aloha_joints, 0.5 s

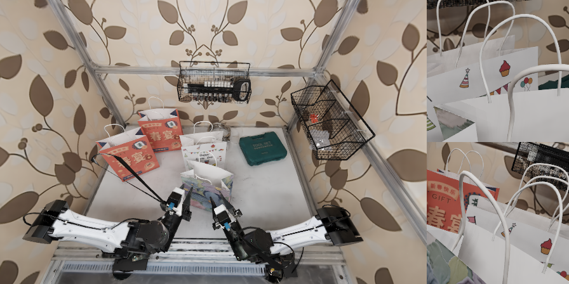R joints 99 54 15 68 70 -44, 121 -73 290, 87 45 17, 40 -88 27, 30. L joints -95 61 34 28 -76 8, 144 35 302, 94 -33 0, -33 -94 -10, 27. Camera -118 -60 891, 63 0 -77, 1 -100 0
[-1.659, 1.070, 0.601, 0.495, -1.331, 0.144, 0.29, 1.731, 0.950, 0.255, 1.192, 1.217, -0.760, 0.32]

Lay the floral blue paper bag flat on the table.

[-1.660, 1.070, 0.600, 0.496, -1.331, 0.144, 0.30, 1.564, 1.037, 0.359, 1.080, 1.134, -0.647, 0.31]
